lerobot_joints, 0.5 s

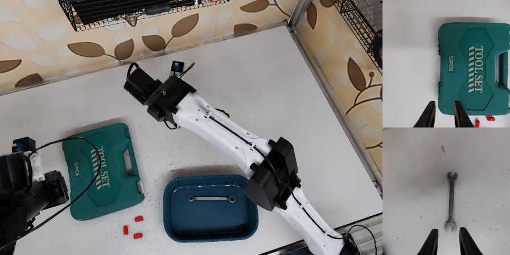R joints 34 148 143 -71 25 59, 493 -56 95, 43 -21 -88, -47 -88 -1, 27. L joints -8 84 69 -50 -3 -7, 348 269 169, 44 0 -90, 0 -100 0, 26. Camera 159 -4 768, 35 -10 -93, -29 -96 0
{"right_j1.pos": 34.1, "right_j2.pos": 147.6, "right_j3.pos": 143.2, "right_j4.pos": -71.3, "right_j5.pos": 24.7, "right_j6.pos": 58.7, "right_grip.pos": 29, "left_j1.pos": -8.5, "left_j2.pos": 84.1, "left_j3.pos": 68.7, "left_j4.pos": -50.4, "left_j5.pos": -3.2, "left_j6.pos": -6.6, "left_grip.pos": 28}

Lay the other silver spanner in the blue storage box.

{"right_j1.pos": 33.4, "right_j2.pos": 147.8, "right_j3.pos": 143.5, "right_j4.pos": -71.3, "right_j5.pos": 28.3, "right_j6.pos": 60.1, "right_grip.pos": 29, "left_j1.pos": -8.5, "left_j2.pos": 84.1, "left_j3.pos": 68.7, "left_j4.pos": -50.4, "left_j5.pos": -3.2, "left_j6.pos": -6.6, "left_grip.pos": 29}
